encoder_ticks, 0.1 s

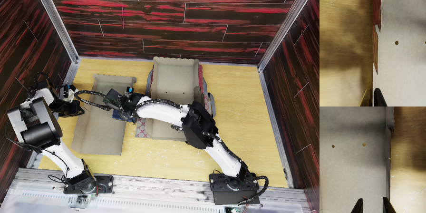R joints 61 132 115 -45 13 66, 292 173 97, 41 29 -86, -6 -94 -35, 25. L joints 26 101 65 -47 26 25, 328 385 66, 28 -36 -89, -6 -93 35, 2. Camera -173 2 889, 54 0 -84, -2 -100 -1
2748,3548,3355,1534,2195,2802,25,2344,3199,2788,1510,2344,2334,2

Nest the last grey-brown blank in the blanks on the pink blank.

2751,3530,3338,1527,2210,2818,27,2361,3236,2820,1488,2341,2360,0
